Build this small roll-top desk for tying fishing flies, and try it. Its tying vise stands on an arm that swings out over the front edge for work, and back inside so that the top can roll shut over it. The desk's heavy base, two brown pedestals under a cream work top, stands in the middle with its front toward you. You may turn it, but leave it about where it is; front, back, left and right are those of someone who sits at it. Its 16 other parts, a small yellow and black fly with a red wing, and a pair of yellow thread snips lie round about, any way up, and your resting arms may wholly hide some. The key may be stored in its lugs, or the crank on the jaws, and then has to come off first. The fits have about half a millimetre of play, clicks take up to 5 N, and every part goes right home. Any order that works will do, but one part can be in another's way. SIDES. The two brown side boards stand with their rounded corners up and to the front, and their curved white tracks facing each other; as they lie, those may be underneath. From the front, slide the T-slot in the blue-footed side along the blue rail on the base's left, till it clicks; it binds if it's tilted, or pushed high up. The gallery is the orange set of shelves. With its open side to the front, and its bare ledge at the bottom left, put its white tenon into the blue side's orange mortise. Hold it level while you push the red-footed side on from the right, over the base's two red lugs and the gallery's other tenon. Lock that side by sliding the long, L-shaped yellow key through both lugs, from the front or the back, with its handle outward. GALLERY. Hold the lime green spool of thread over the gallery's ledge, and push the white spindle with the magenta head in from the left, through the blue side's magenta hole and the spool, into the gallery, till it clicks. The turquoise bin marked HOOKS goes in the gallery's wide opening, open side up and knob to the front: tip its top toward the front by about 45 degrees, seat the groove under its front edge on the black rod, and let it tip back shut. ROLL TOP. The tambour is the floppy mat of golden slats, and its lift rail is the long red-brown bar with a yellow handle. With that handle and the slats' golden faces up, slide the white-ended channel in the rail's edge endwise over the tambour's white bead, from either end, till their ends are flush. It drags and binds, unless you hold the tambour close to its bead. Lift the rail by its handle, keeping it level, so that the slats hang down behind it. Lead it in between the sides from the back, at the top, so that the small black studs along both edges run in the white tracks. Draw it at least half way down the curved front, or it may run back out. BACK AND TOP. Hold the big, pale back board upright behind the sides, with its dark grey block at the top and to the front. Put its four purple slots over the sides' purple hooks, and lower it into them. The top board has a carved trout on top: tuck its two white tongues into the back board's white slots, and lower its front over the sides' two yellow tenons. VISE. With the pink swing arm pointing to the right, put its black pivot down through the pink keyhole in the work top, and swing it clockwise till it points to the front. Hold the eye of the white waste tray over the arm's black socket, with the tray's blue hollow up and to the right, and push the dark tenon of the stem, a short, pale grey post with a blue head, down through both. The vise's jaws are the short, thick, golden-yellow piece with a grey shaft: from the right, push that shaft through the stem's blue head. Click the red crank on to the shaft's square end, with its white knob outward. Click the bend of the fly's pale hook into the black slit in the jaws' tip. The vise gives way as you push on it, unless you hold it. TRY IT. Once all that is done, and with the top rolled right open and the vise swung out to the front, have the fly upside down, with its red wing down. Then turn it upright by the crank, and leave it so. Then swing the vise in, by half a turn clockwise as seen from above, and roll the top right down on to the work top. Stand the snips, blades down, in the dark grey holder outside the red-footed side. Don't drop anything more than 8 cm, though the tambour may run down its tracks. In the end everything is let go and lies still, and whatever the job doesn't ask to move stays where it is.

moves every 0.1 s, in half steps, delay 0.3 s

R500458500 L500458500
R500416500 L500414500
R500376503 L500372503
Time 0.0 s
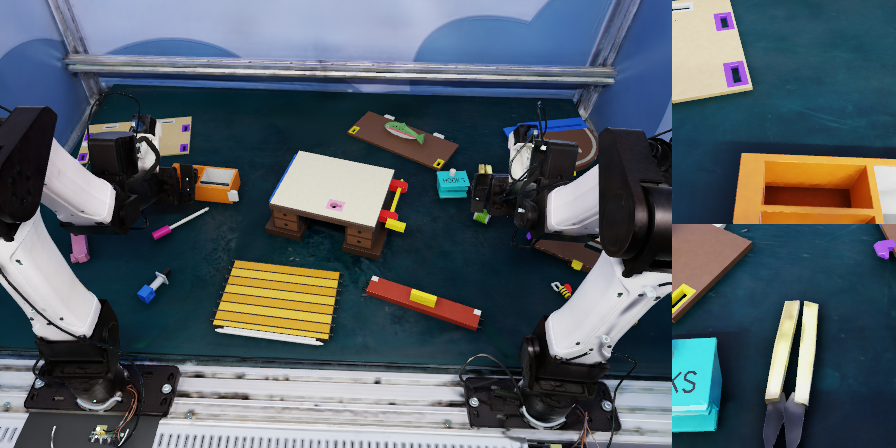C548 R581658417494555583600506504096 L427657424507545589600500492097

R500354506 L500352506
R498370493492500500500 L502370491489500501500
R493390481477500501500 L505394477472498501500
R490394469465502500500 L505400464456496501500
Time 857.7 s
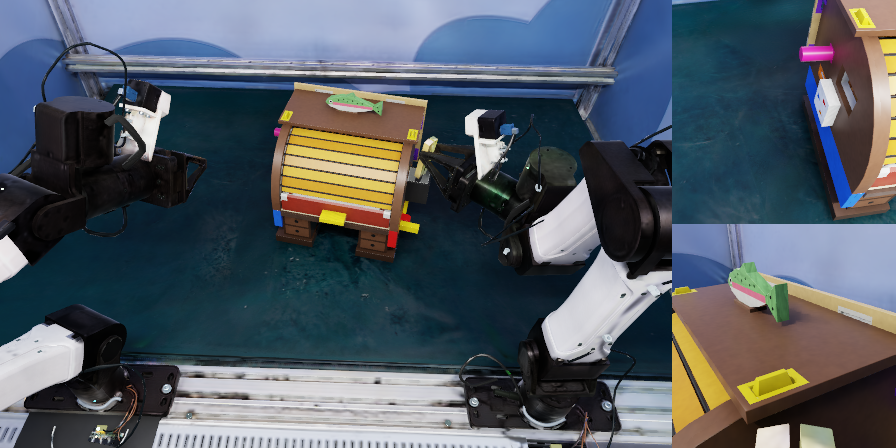C548 R541627404425496566566506575023 L452618386536542583593495463054

hold
R499504501
R500506503
R500508503
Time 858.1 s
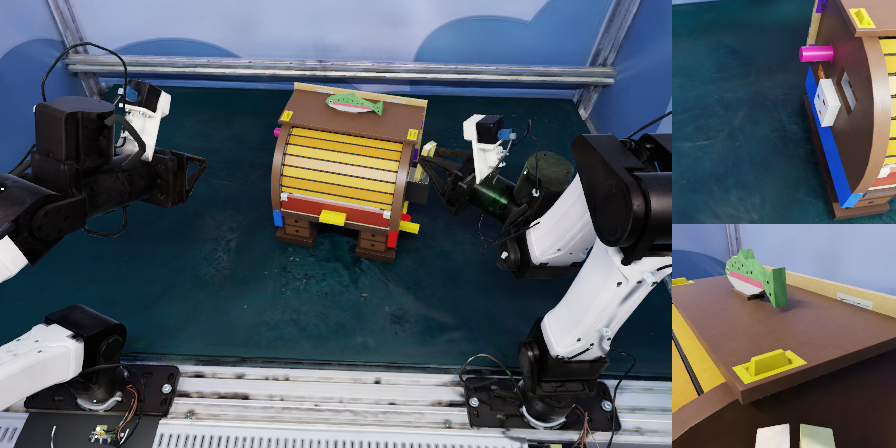C548 R541628404425496566566506575023 L452618386536542583593495463054

R500508500
R500504500
hold
hold
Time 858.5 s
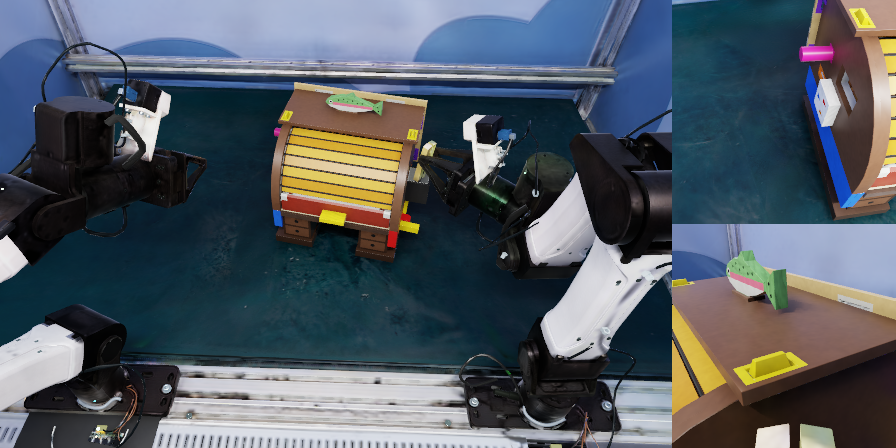C548 R541629404425495566566506575023 L452618386536542583593495463054

R500502500500500500520
R500502500500500500520
R500502500500500500517
hold
hold
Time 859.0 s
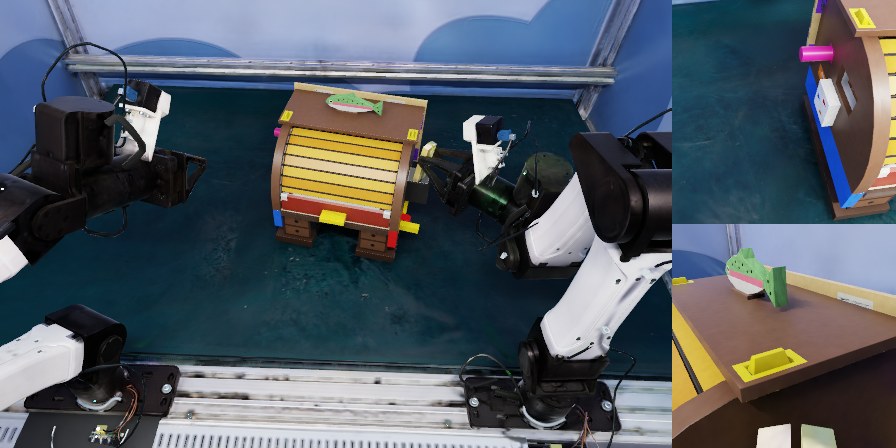C548 R541629404425495566566506575041 L452618386536542583593495463054

hold
hold
hold
hold
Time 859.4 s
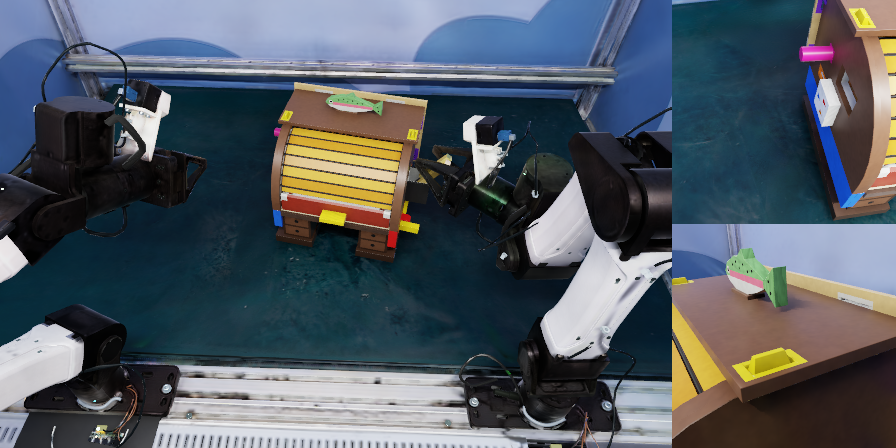C548 R541629404425495566566506575041 L452618386536542583593495463054

hold
R507482495
R514466491
R518450486
R520446483
R539462487487498494500
R559474489478496488500
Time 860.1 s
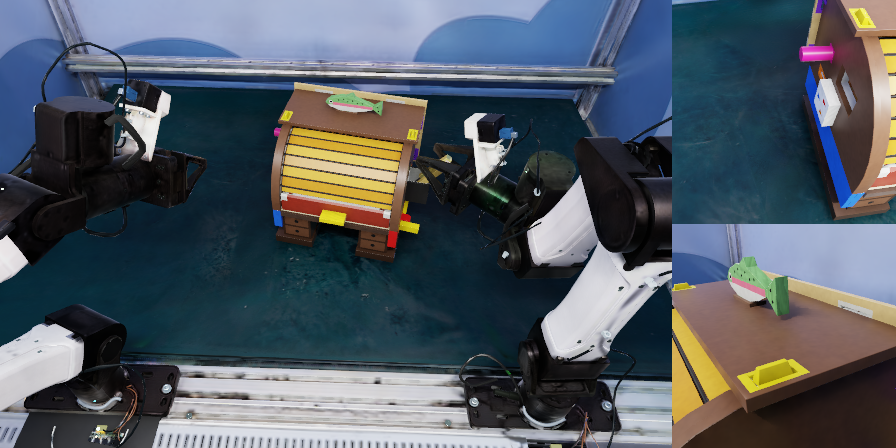C548 R541626403426494567566505575041 L452618386536542583593495463054

R568478491474496484500
R557488487474490484500
R540502482471488487500
R520514483474486493500
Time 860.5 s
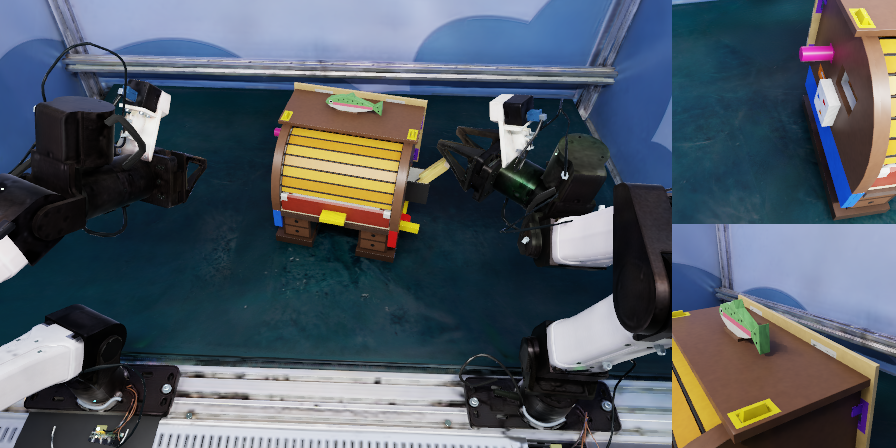C548 R550616402428496569569502572041 L452618386536542583593495463054

R515508481480488495500
R513498482486488495500
R519484485491492495500
R518478486494492495500
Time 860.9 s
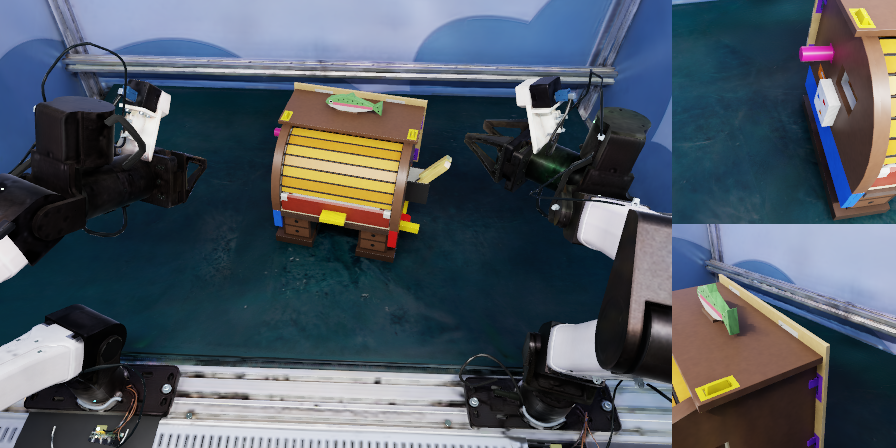C548 R557615401428508569569504572041 L452618386536542583593495463054

R513480485496492496500
R512482484496492496500
R512482484497492497500
R512478484497492497500
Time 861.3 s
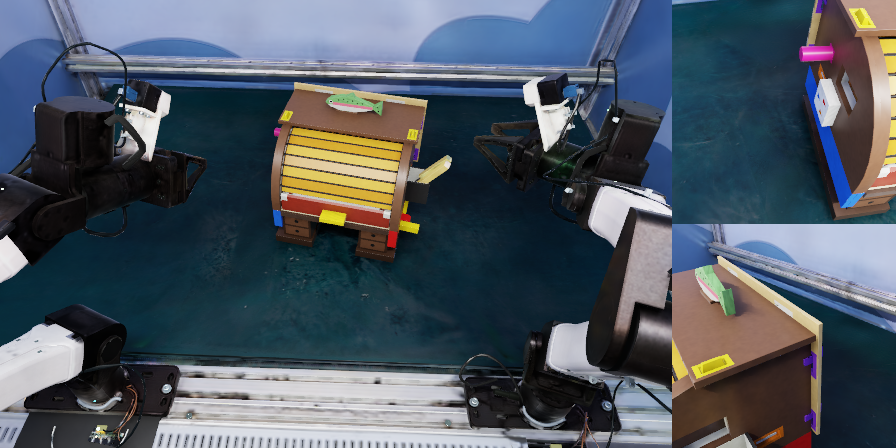C548 R561616401427513567568506573041 L452618386536542583593495463054

R506480487497492500500
R501482487499494501500
R497486489499494501500
R498486490500494503500
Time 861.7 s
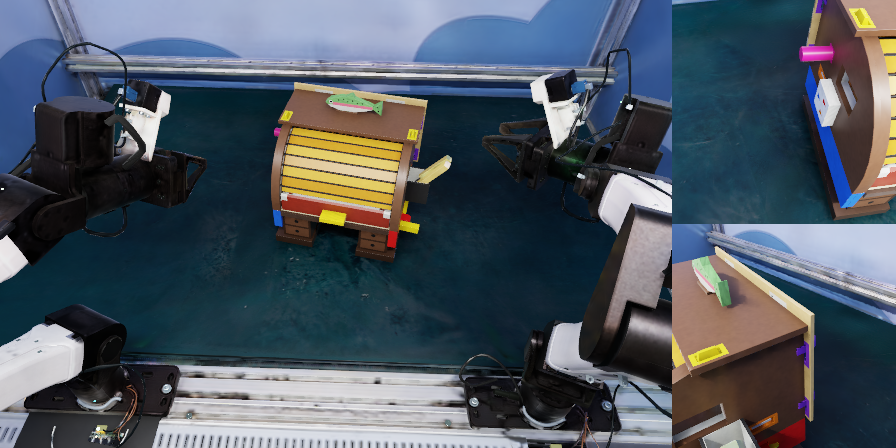C548 R564615400427517567568506573041 L452618386536542583593495463054

R497484492
R498482493
R498482493
R498486496
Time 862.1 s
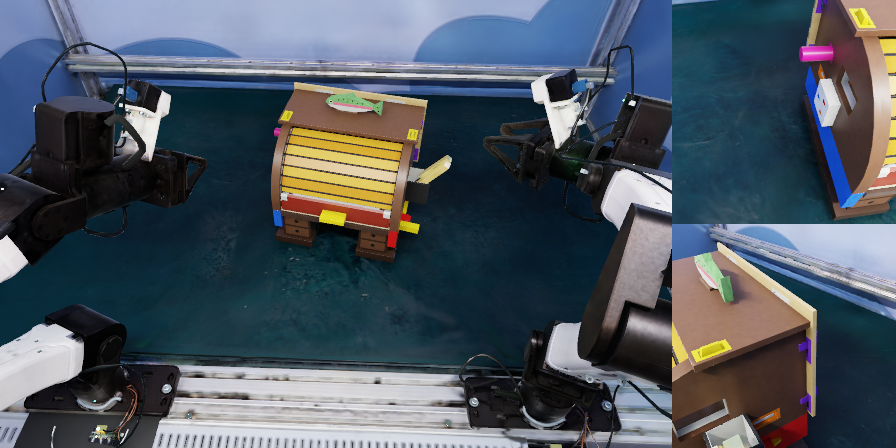C548 R564615399427518566567507574041 L452618386536542583593495463054

R498492496
R500496497
R501496499
hold
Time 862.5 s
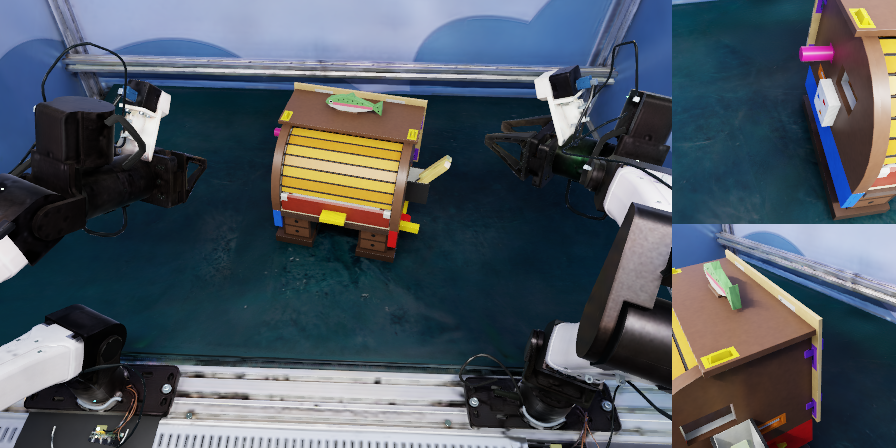C548 R564613399425517564566507575041 L452618386536542583593495463054

hold
hold
hold
hold
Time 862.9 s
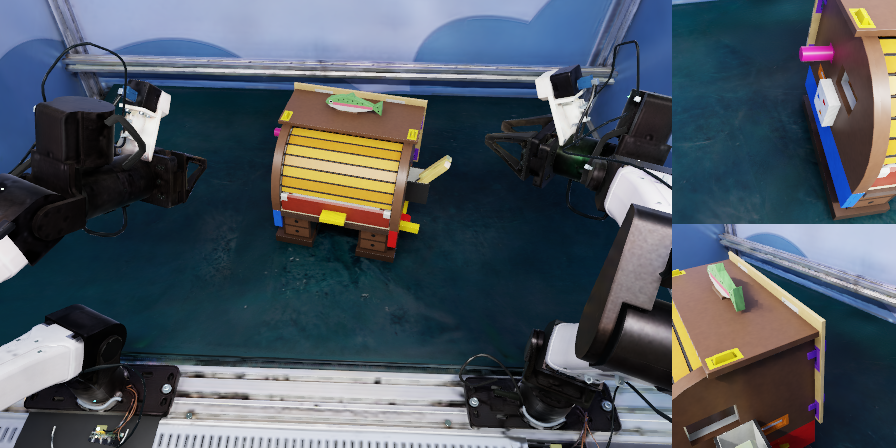C548 R563613398425516564566507575041 L452618386536542583593495463054

hold
hold
hold
hold
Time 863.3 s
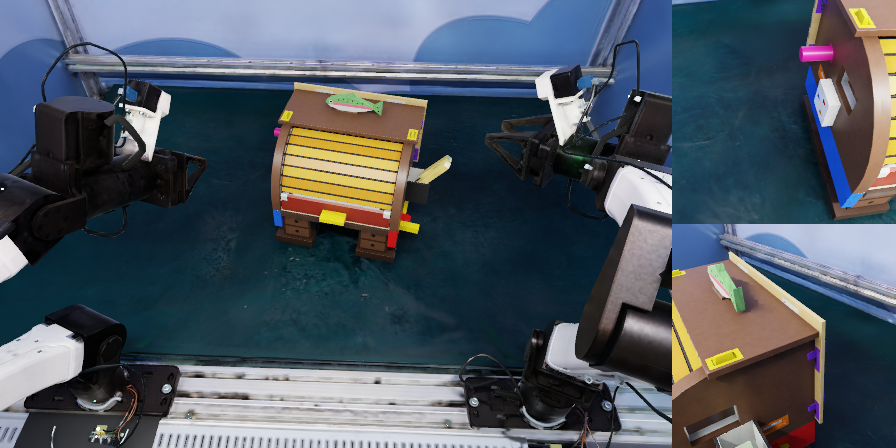C548 R563613398425516564566507575041 L452618386536542583593495463054

hold
hold
hold
hold
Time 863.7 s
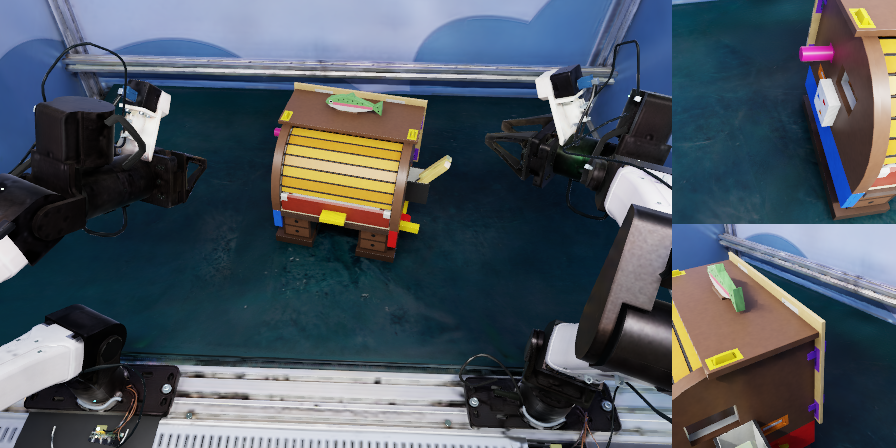C548 R563613398425516564566507575041 L452618386536542583593495463054

hold
hold
hold
hold
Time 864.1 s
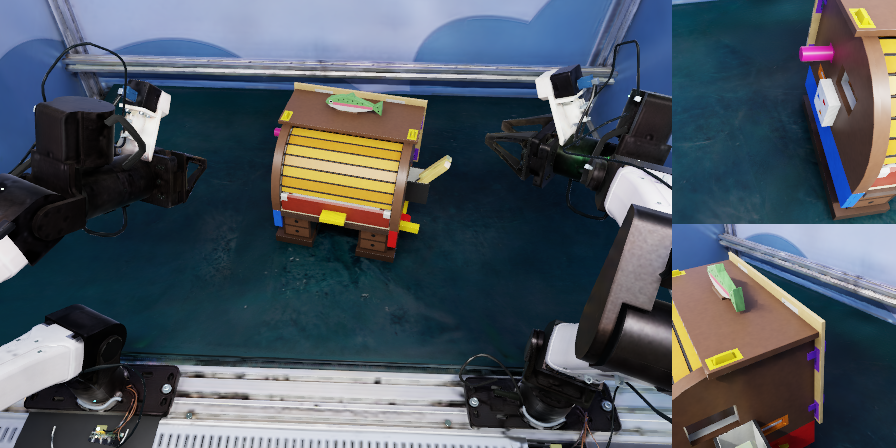C548 R563613398425516564566507575041 L452618386536542583593495463054

done
